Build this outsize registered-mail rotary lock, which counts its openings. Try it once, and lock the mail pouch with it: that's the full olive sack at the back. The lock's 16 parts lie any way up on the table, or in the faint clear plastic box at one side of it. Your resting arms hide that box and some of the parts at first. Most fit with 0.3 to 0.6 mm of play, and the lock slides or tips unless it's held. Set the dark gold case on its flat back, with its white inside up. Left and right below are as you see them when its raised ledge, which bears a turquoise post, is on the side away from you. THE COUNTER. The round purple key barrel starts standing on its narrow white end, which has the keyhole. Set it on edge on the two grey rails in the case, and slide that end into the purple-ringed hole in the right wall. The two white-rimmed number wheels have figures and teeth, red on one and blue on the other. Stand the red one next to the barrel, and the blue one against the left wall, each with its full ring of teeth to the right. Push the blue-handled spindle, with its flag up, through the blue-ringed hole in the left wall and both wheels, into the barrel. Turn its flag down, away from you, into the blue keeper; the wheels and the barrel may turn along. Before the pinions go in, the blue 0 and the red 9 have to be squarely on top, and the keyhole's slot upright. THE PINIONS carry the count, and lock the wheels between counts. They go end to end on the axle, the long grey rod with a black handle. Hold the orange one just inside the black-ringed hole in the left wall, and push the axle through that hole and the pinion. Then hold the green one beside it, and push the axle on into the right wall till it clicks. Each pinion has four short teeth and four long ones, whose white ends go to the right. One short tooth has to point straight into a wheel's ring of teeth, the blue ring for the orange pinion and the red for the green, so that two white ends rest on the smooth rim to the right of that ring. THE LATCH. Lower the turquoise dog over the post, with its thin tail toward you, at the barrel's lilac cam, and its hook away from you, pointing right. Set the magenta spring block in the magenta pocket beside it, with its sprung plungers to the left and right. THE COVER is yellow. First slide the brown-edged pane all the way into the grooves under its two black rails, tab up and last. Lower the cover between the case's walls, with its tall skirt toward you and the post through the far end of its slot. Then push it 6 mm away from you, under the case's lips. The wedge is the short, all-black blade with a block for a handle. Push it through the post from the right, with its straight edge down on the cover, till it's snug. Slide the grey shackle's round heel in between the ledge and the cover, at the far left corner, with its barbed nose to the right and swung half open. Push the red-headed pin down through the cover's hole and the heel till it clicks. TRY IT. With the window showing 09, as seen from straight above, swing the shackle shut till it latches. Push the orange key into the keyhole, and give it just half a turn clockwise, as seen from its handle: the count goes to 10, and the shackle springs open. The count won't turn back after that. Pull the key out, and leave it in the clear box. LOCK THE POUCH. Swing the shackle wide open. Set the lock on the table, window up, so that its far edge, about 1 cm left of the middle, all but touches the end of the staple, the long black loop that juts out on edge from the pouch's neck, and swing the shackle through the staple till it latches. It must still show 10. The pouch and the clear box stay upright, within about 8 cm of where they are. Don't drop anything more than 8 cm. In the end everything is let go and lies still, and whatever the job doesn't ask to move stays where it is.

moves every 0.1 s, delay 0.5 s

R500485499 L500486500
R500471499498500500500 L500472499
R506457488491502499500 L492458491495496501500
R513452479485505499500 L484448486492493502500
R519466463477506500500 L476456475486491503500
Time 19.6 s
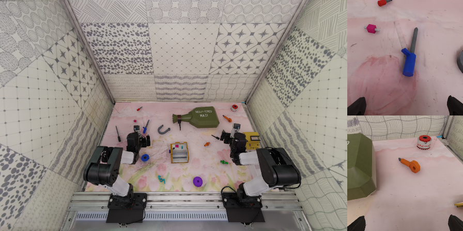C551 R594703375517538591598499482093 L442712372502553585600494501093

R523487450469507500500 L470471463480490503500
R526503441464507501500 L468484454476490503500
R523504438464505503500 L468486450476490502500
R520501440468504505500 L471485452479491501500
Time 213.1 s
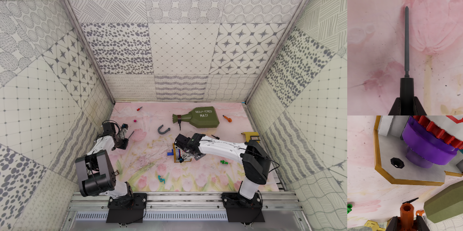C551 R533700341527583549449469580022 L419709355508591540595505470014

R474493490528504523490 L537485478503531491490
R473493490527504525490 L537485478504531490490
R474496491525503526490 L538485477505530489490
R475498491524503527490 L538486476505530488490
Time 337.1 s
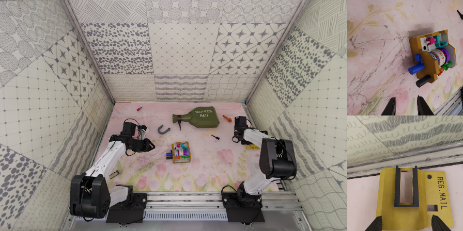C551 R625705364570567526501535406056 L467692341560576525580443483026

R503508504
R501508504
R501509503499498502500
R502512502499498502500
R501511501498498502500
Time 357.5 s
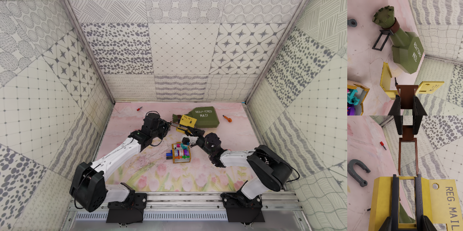C551 R518679365437511577534415540034 L492669366551552568534415540015

L505502503
L505502503
L505502503
L505502503
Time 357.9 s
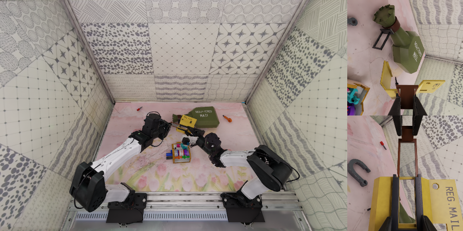C551 R518679365437511577534415540034 L493670365551552568534415540015

L504502502
R499498500 L503500501
R499497499 L502499500
R499497499 L502499500
R498497499 L502499500
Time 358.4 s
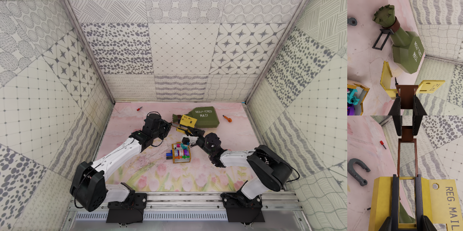C551 R518679365438511578534415540034 L493670366551552568534415540015

R499498499 L502499500
R499498499
R499498499
R498497499
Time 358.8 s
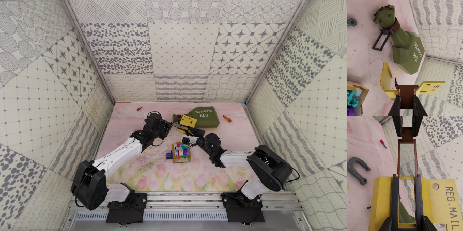C551 R519680365438512578534415540034 L494670366551552569534415540015

R499498499
R499498500
R500498500
R499498500
R499498500
R499498500
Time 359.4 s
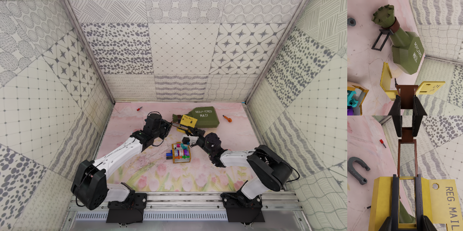C551 R519680365438512578534415540034 L494670366551552569534415540015

R499498500
R499498500
R499498500
R500498500
L503501499
L506502499
L509503499
L512504498
R498498499 L514505497
R497497498 L516505495
R496496498 L518505494499503499490
R495495497 L520505493499504499490
R494495496501497502490 L522506492498505499490
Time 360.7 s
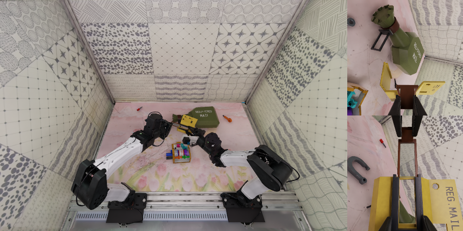C551 R519680366438512578534415540034 L494671367550552569534415540015

R493494495502496502490 L524506491498506498490
R492492495502496502490 L525506490497508497490
R490491495502495503490 L527506489496509496490
R489490494503495503490 L527505488497510496490
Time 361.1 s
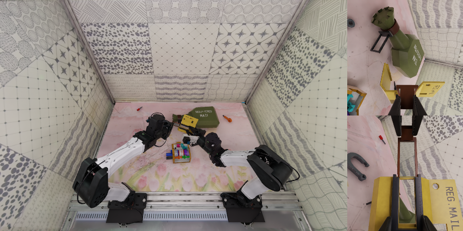C551 R521681367441513579534415540034 L496672367547552572533415540015

R488488494503494503490 L527504487497510496490
R487487493504493504490 L528503486497510496490
R486487493504493504490 L529503486497510496490
R485486492504493504490 L530503485498511496490
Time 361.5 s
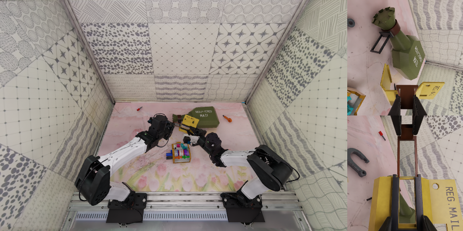C551 R522682367443515581534415540034 L497673368545552572533415541015

R484485492504492504490 L530503485498511496490
R484485492504492504490 L531503484497511495490
R483484491504491504490 L532503483497512495490
R482484491505491505490 L531502483497512495490
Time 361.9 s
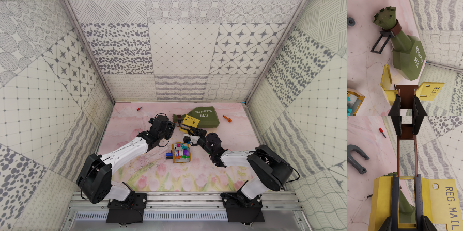C551 R523683367444516581534415540034 L498674368544553573533415542015

R482482491505491505490 L530501483497513495490
R482482491505491505490 L530500483497513495490
R482482491505491505490 L530500483497513495490
R481482491505491505490 L530500483497513495490
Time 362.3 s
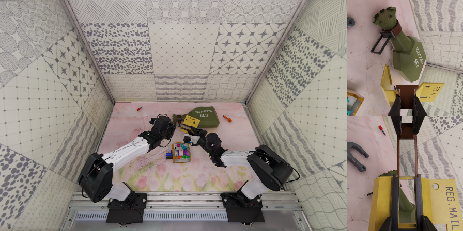C551 R524684368445517582534415541034 L499675368543553573533415542015

R481482491505491505490 L530500483497513495490
R481482491505490505490 L529500483497513495490
R481482491505490505490 L529500483497513495490
R481481491505490505490 L529500483497514495490
R481482491505490505490 L529500483497514495490
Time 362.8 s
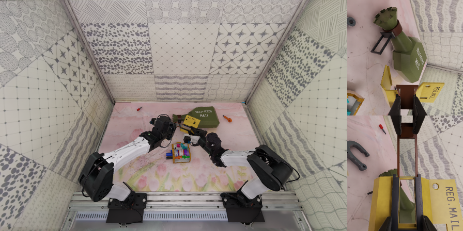C551 R524684368446518582534415541034 L499675369542553574533415542015

R481482491505490505490 L520493486498514494490
R481481491505490505490 L511486488500515494490
R481482491505490505490 L502485491499515494490
R481481491505490505490 L495485492499514495490
R482483491505491505490 L495486493500511496490
R486486493504493504490 L493488495500508497490
R490490495503495502490 L492489497501506498490
R496495499 L486490501501503499490
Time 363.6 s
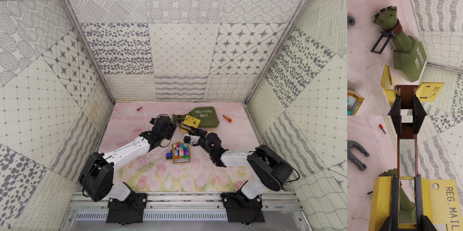C551 R523683368445517582534415541034 L499674369545553572533415542015

L482491504
R502501501 L483493504
R504502501 L483493505502498502490
R505502502 L481492505502497502490
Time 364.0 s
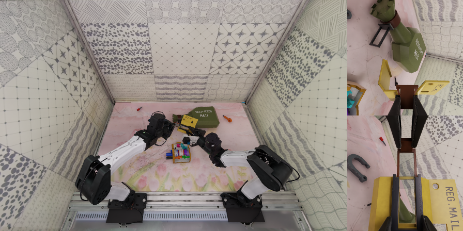C551 R519679365438511578535415540034 L499672367555553565534415540015

R505503502 L479492506502496503490
R505503503499503499490 L477492507502496503490
R506504503499504499490 L478493507503495503490
R506505504499504499490 L479494506503495503490
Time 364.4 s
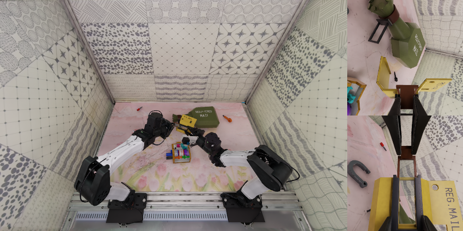C551 R518679365436511576534415540034 L497672367558552563533415540015

R507505504499504499490 L480494506503494504490
R507506504498504499490 L480494506503494504490
R507506504498504499490 L480494506502494504490
R506506503498503499490 L480494506502494504490
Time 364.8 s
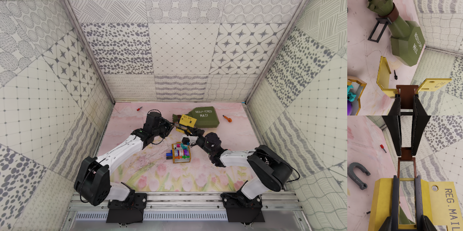C551 R517678364435510576534415540034 L497671367560552561533415540015

R505506502498503499490 L481495507502494504490
R506507503498503498490 L483496508502494503490
R506508503498503498490 L484497508502493503490
R507508504498503498490 L484497508502493503490
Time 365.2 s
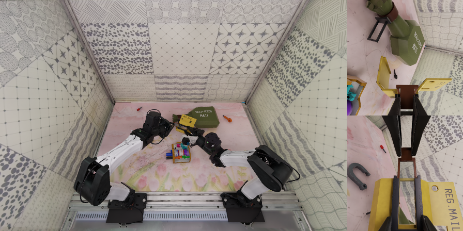C551 R517678364435509576534415540034 L497671366560552561533414540015

R507508504498503498490 L484497508502493503490
R507508504498503498490 L484497508502493503490
R507508504498503498490 L485498508502493503490
R507509504497503498490 L490498509502495502490
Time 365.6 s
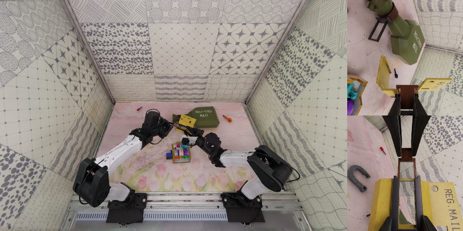C551 R516677364435508575534415540034 L496671366560552560534415539015

R507509504497504498490 L494499510502498500490
R507509504497504498490 L498503509500499499490
R507509504497504498490 L502506508499501498490
R507509504497504498490 L505509508498501498490
R507509504497503498490 L506509507
R506507503498503499490 L507508506
R505505503 L508506504
R502503501 L512506501
